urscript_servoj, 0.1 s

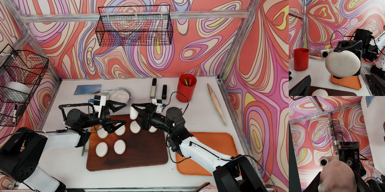R joints 31 78 37 43 -35 104, 296 -18 269, 42 91 3, -20 13 -97, 53. L joints -24 94 35 78 57 -27, 287 29 258, 15 -97 18, -98 -12 19, 98. Camera -100 -99 854, 63 5 -78, 4 -100 -4
servoj([0.5370, 1.3658, 0.6532, 0.7475, -0.6124, 1.8231]) # right
rq_move(119) # right
servoj([-0.4121, 1.6384, 0.6195, 1.3687, 0.9985, -0.4794]) # left
rq_move(1) # left

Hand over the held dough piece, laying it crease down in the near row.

servoj([0.5410, 1.3637, 0.6467, 0.7440, -0.6000, 1.8226]) # right
rq_move(225) # right
servoj([-0.4678, 1.6372, 0.6568, 1.3036, 0.9477, -0.4455]) # left
rq_move(0) # left
